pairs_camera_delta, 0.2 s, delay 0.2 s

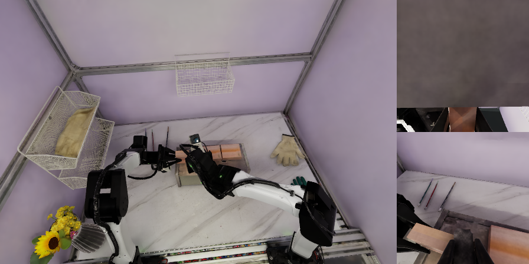R -20 82 774, -31 -38 87, 94 -28 21, 22. L -86 112 817, 100 -1 6, -4 -77 63, 21. Camera 882, -2 -63 -78

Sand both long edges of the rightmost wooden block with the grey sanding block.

R: position x=+0 y=+4 z=+4 rotation rx=-0.1 ry=+0.5 rz=-0.7 grip=-22 | L: position x=-1 y=-1 z=+2 rotation rx=+0.1 ry=+0.2 rz=-0.3 grip=-21
